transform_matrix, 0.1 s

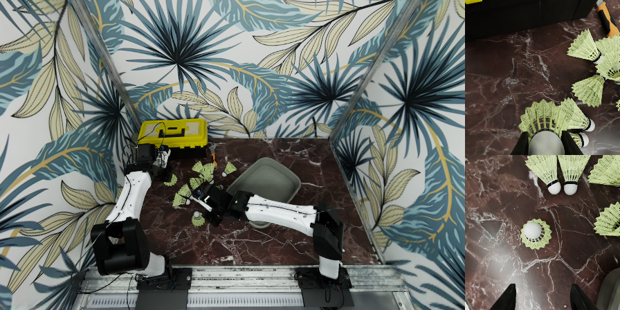R 214 141 136, 26 46 -85, 85 -52 -2, 49. L 379 337 167, 51 -8 -85, -14 -99 0, 27. Camera -88 63 897, 62 -2 -79, -1 -100 2
right matrix: 0.454 0.853 0.257 0.214 0.721 -0.521 0.456 0.141 0.523 -0.022 -0.852 0.136; gripper: 0.049
left matrix: 0.846 -0.143 0.514 0.379 -0.121 -0.990 -0.075 0.337 0.520 0.001 -0.854 0.167; gripper: 0.027

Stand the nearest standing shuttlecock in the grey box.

right matrix: 0.431 0.863 0.264 0.219 0.733 -0.505 0.455 0.159 0.526 -0.002 -0.851 0.129; gripper: 0.050
left matrix: 0.845 -0.143 0.515 0.379 -0.121 -0.990 -0.075 0.336 0.520 0.001 -0.854 0.167; gripper: 0.016
